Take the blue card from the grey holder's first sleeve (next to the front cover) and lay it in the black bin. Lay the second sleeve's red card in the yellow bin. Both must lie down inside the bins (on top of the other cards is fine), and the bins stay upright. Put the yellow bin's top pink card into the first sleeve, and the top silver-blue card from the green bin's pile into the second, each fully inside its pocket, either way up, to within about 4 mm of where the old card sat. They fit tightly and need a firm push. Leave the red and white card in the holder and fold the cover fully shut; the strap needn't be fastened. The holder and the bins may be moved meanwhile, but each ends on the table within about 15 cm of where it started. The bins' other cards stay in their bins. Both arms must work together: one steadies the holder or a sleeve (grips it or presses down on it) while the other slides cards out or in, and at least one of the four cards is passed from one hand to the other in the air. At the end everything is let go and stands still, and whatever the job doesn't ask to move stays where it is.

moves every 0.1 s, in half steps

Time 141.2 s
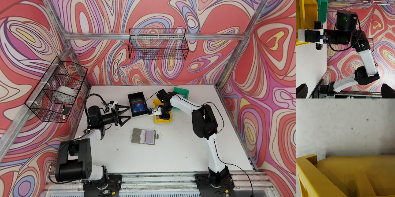C550 R525715379479598503492495600000 L476666359594503534502400504091

hold
hold
hold
hold
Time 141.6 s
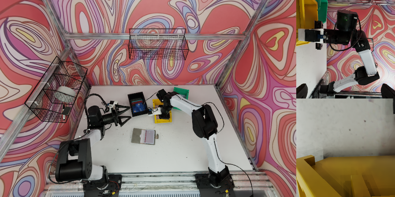C550 R525715379478598504492494600000 L476666359594503534502400504091

hold
hold
hold
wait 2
R508474506499500498519
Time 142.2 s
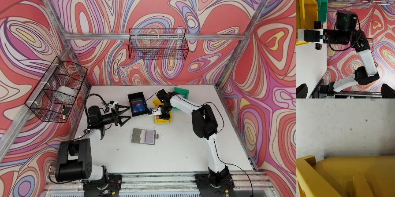C550 R525715379479598504492495600004 L476666359594503534502400504091

R516448512499500498519
R526428522497500497540
R541422529497500495540
R540452519494500493540
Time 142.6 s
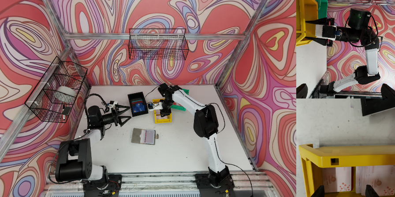C550 R527702384477597507493491599058 L476666359594503534502400504091

R533492500490500492527
R521524484485498491515
R513526486488498493500
R506526492490498494500
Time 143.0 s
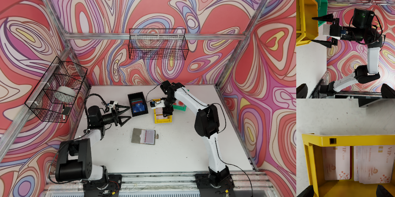C550 R529700384478598505493493599079 L476666359594503534502400504091

R505524495492498494500
R503524497495498495500
R502518499
R501510502
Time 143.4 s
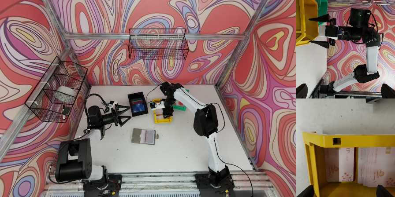C550 R530703383480598502492496600079 L476666359594503534502400504091

hold
hold
hold
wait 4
R494514491503502497495
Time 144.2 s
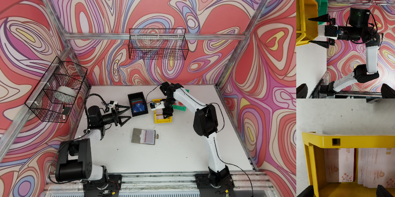C550 R530703383480598502491496600078 L476666359594503534502400504091

R487530481504502493495
R491530482504502493495
R487526483504502493495
R491526480502502493495
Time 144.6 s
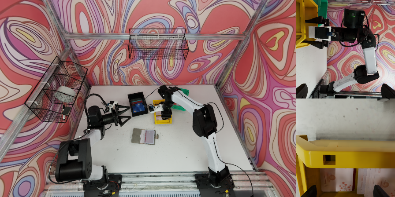C550 R528709381484599503491495599071 L476666359594503534502400504091

R494522485503504495495
R498522486503504495495
R499518488501504496495
R497514488501504496495
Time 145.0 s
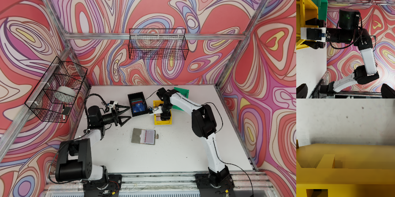C550 R528713381486599504491495599064 L476666359594503534502400504091

R497514488501502496495
R499514490501502496495
R502518491501502498495
R502522491499504498495
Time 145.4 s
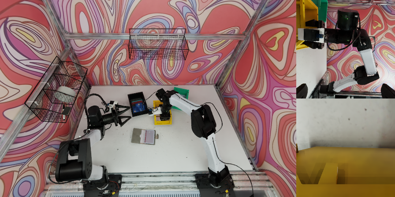C550 R527714380486599504491494599056 L476666359594503534502400504091

R502520491499504498495
R500512492499502498495
R500510494499502498495
R502510491499502498495
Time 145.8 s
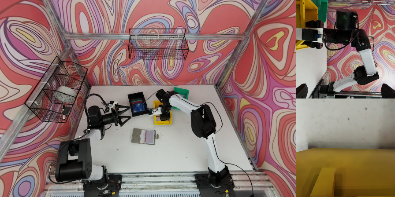C550 R527715380486599505492494599049 L476666359594503534502400504091

R502510491499502498495
R502510491499502498495
R502506491499502498495
R501502496499502498495
